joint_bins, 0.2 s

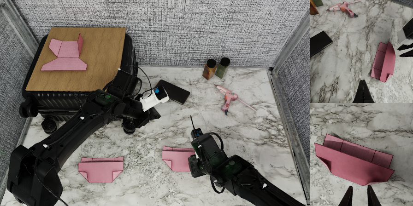R joints 34 74 42 -31 3 18, 249 -142 77, 40 21 -89, 29 -95 -9, 22. L joints -29 109 93 -40 33 31, 375 -1 183, 15 -70 -70, -95 -30 10, 0. Camera 2 -10 862, 53 2 -85, 2 -100 -1

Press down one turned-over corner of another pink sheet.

138 107 98 162 126 108 0 117 158 144 118 140 153 0
